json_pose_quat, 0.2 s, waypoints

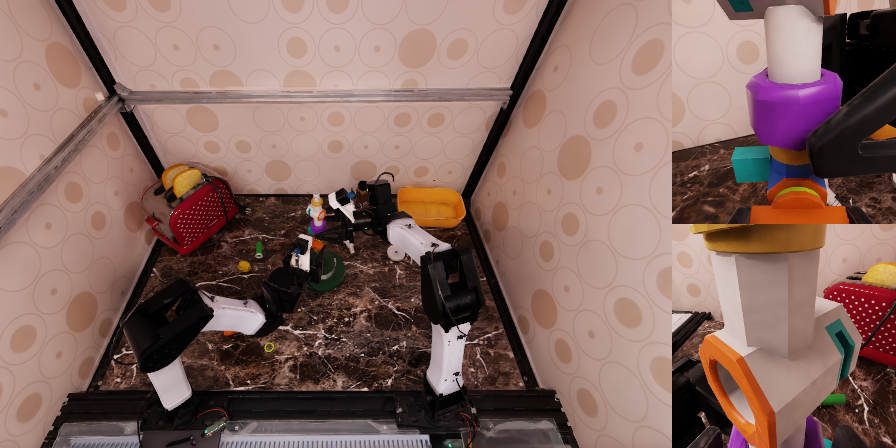R 400 -16 235, -7 99 -12, 100 7 -2, 58. L 368 -2 185, 93 -37 -1, -37 -93 -1, 45. Camera -131 -52 878, 64 -1 -77, -1 -100 1
{"right": {"position": [0.400, -0.016, 0.235], "rotation": [0.490, -0.514, -0.544, -0.447], "gripper": 0.058}, "left": {"position": [0.368, -0.002, 0.185], "rotation": [0.126, 0.697, -0.137, 0.693], "gripper": 0.045}}

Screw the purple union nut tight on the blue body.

{"right": {"position": [0.401, -0.016, 0.238], "rotation": [0.487, -0.510, -0.547, -0.451], "gripper": 0.059}, "left": {"position": [0.367, -0.003, 0.185], "gripper": 0.034}}
